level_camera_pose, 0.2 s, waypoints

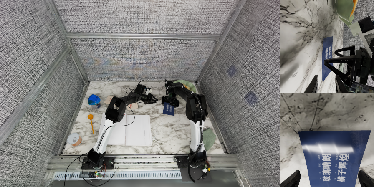R 262 841 570, 2 100 1, 97 -1 -25, 91. L 149 817 603, 92 39 -1, 38 -92 -10, 28. Camera 868, 1 77 64, 100 -2 0
R566710393502600501597499475091 L537704401592539499538408490028

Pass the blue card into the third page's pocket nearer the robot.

R565715391502600499597497477092 L537704401592539499539408491027
